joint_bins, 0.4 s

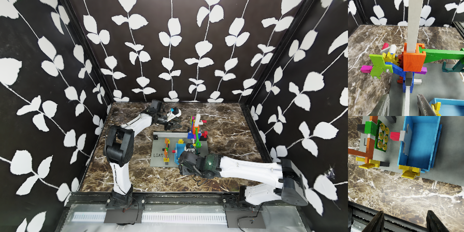R joints 71 81 57 -40 12 61, 142 -3 130, 33 34 -88, 16 -94 -30, 51. L joints -19 111 82 -24 58 46, 387 24 182, 4 -91 -41, -100 -5 3, 34. Camera -124 59 883, 63 0 -77, 1 -100 1

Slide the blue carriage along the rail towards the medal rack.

128 128 128 128 128 128 142 125 134 127 131 128 132 97
